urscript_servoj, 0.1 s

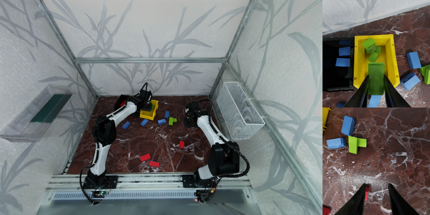R joints 7 86 67 -51 0 -1, 337 -269 133, 35 4 -94, 13 -99 0, 43. L joints -30 129 115 -41 -8 -10, 511 35 117, 55 -16 -82, -29 -96 -1, 30. Camera -119 -69 881, 63 -1 -77, -1 -100 0
servoj([0.1204, 1.4951, 1.1764, -0.8884, 0.0025, -0.0184]) # right
rq_move(134) # right
servoj([-0.5174, 2.2550, 2.0042, -0.7073, -0.1398, -0.1803]) # left
rq_move(170) # left

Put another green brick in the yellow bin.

servoj([-0.5193, 2.2701, 2.0008, -0.7059, -0.1392, -0.1827]) # left
rq_move(255) # left
